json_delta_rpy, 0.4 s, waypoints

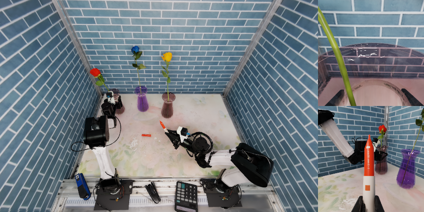R 238 0 215, 50 85 14, 86 -51 0, 14. L 568 382 159, 100 2 -3, 2 -100 1, 70. Camera -125 65 888, 64 -2 -77, -1 -100 1

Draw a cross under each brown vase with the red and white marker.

{"right": {"position": {"x": 0.1, "y": -0.3, "z": 0.6}, "rotation": {"roll": 0.1, "pitch": 0.1, "yaw": -0.4}, "grip": 0.00}, "left": {"position": {"x": -0.1, "y": 0.1, "z": -0.7}, "rotation": {"roll": -0.2, "pitch": 0.6, "yaw": -0.1}, "grip": 1.00}}
